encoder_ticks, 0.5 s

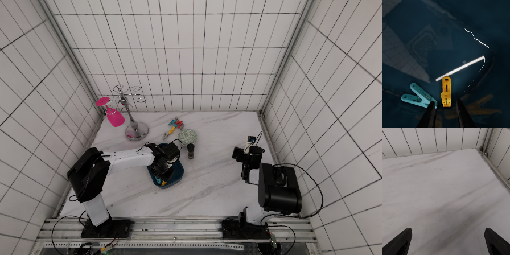R joints -10 89 22 41 -5 2, 376 -357 83, 89 -7 -44, -11 -99 -7, 93. L joints -47 103 67 -50 -1 -17, 227 67 47, 5 -3 -100, -50 -87 1, 24. Camera -145 -74 870, 65 1 -76, 1 -100 -1
1938,3059,2293,2510,1992,2070,93,1516,3225,2806,1478,2038,1856,24

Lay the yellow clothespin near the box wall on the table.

1938,3059,2293,2510,1992,2070,93,1519,3250,2808,1491,2038,1854,24
